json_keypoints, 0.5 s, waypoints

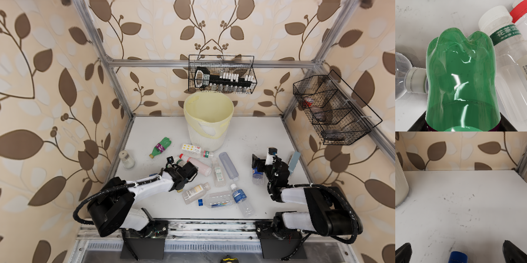R 338 -287 103, 96 3 -29, 2 -100 -3, 94. L 231 188 54, 48 21 -85, 38 -93 -2, 58. Camera -126 65 883, 63 0 -77, 1 -100 0
{"right": {"points": [223.6, -291.3, 138.3, 336.9, -230.5, 104.7, 339.7, -344.4, 101.5]}, "left": {"points": [172.7, 162.7, 156.0, 245.1, 152.0, 53.2, 216.0, 223.8, 54.5]}}

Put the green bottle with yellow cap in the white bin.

{"right": {"points": [202.2, -229.1, 190.7, 284.6, -126.0, 206.0, 318.4, -204.8, 130.9]}, "left": {"points": [183.7, 130.2, 256.7, 234.6, 95.1, 150.7, 246.3, 144.1, 152.2]}}
